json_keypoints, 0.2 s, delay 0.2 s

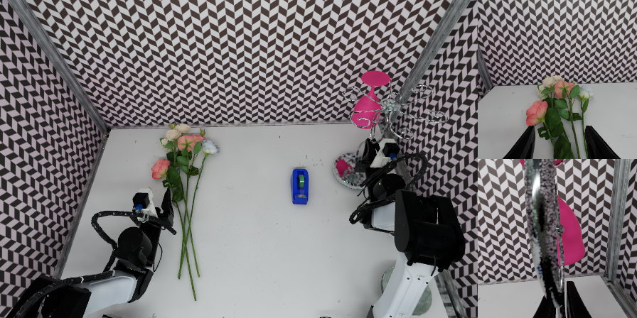R 513 -394 174, 99 -6 16, -5 -100 -5, 10. L 356 243 173, 100 -4 -3, -4 -100 -1, 49. Camera 2 -15 868, 55 3 -83, 0 -100 -4
{"right": {"points": [395.1, -387.2, 155.1, 514.2, -379.1, 174.8, 512.6, -409.3, 173.4]}, "left": {"points": [236.1, 247.7, 176.2, 354.8, 209.0, 172.4, 357.2, 277.9, 172.8]}}

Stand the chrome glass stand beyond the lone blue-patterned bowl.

{"right": {"points": [395.8, -387.0, 154.5, 515.9, -355.8, 174.7, 512.4, -431.1, 171.6]}, "left": {"points": [236.1, 247.7, 176.1, 354.8, 208.8, 172.4, 357.3, 278.1, 172.8]}}
